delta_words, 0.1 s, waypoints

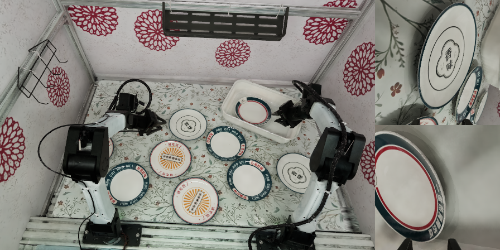R 409 816 593, -33 84 43, 52 55 -66, 27. L -100 820 548, 75 60 29, 55 -80 24, 33. Camera 900, 1 83 56, 100 -2 0

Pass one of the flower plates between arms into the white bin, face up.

R right 11 up 20 near 23 tipnear 3 open 1 L near 1 tipaway 0 close 1
